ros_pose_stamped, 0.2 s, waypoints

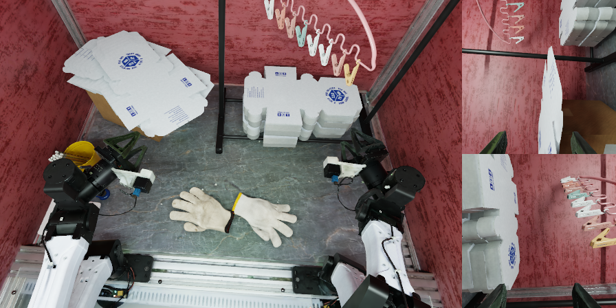R 327 -323 258, 94 35 -2, 4 -5 100, 54. L 261 225 282, 83 -56 -3, -7 -4 -100, 55. Camera -88 -23 853, 50 2 -86, 6 -100 1
right_pose: {position: {x: 0.3266, y: -0.3227, z: 0.2582}, orientation: {x: 0.424, y: 0.573, z: 0.589, w: 0.381}}
right_gripper: {position: 0.0542}
left_pose: {position: {x: 0.2605, y: 0.2251, z: 0.2818}, orientation: {x: -0.360, y: 0.621, z: -0.626, w: 0.305}}
left_gripper: {position: 0.0549}

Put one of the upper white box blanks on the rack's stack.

right_pose: {position: {x: 0.3246, y: -0.3233, z: 0.2708}, orientation: {x: 0.398, y: 0.584, z: 0.585, w: 0.397}}
right_gripper: {position: 0.0539}
left_pose: {position: {x: 0.2575, y: 0.2171, z: 0.3008}, orientation: {x: -0.318, y: 0.630, z: -0.632, w: 0.320}}
left_gripper: {position: 0.0544}
